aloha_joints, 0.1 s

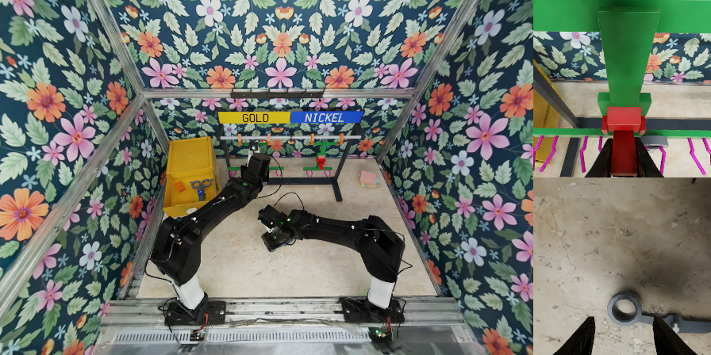R joints 57 108 75 -39 2 23, 237 39 57, 19 24 -95, 55 -83 -10, 52. L joints -33 99 81 -13 -29 -17, 469 102 248, 89 0 -45, 0 -100 0, 16. Camera -117 68 886, 63 -1 -77, -1 -100 0
[-0.575, 1.720, 1.414, -0.221, -0.503, -0.290, 0.18, 0.986, 1.881, 1.316, -0.682, 0.033, 0.404, 0.59]

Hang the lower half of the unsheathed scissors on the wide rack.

[-0.577, 1.723, 1.423, -0.236, -0.495, -0.296, 0.03, 1.022, 1.925, 1.388, -0.797, 0.092, 0.364, 0.59]
